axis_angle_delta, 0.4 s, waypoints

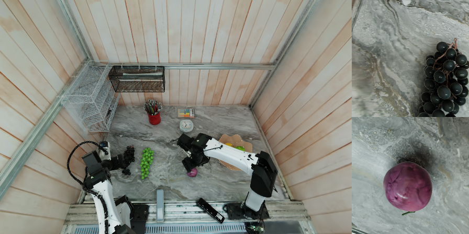R 202 -39 122, -1 0 -100, 49 -87 -1, 82. L 238 404 151, 70 11 -71, 17 -99 1, 91. Camera -91 66 910, 63 -1 -78, -2 -100 0

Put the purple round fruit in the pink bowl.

right position: -0.3 0.0 -9.8; rotation: -0.56 -0.76 0.35 0.6; gripper: 8.2
left position: 0.0 0.0 0.0; rotation: 0.53 -0.20 0.83 0.1; gripper: 9.2
